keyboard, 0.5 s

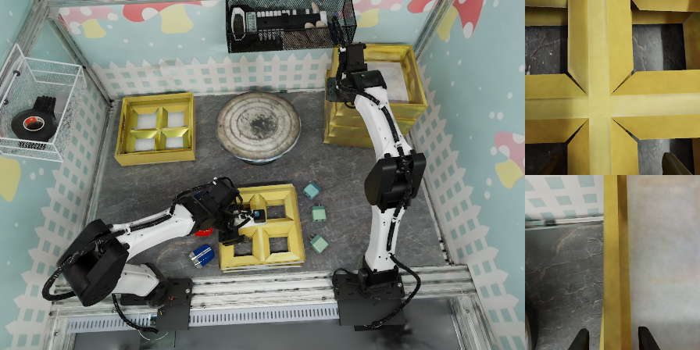R 236 757 676, 3 79 61, 100 0 -5, 28. L -54 922 285, 52 85 2, 6 -1 -100, 63. Camera 979, 0 89 45, 100 0 0

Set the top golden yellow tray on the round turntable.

R> r2 w1 x1 L> a1 x1
